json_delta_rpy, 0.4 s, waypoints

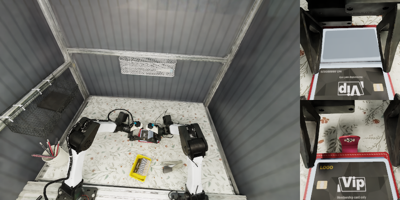R 372 -61 18, 2 85 -53, 100 -2 0, 84. L 375 -3 31, -1 -88 -47, -100 2 -2, 87. Camera -78 -69 843, 70 1 -71, 5 -100 3

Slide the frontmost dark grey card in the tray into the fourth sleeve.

{"right": {"rotation": {"roll": 0.0, "pitch": 0.1, "yaw": 0.0}, "grip": 0.86}, "left": {"position": {"x": -1.1, "y": 2.5, "z": -19.0}, "rotation": {"roll": 1.8, "pitch": 1.4, "yaw": 1.2}, "grip": 0.92}}
